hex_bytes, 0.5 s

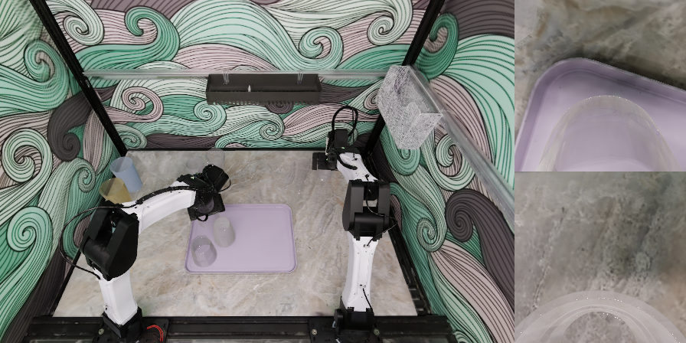R 282 795 717, 3 80 60, 100 0 -5, 96. L -185 799 497, -11 93 34, 94 -1 33, 71. Camera 877, 0 76 65, 100 1 0

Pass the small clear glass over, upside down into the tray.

7FC8028038008008000038017FA7FD8008008006E0
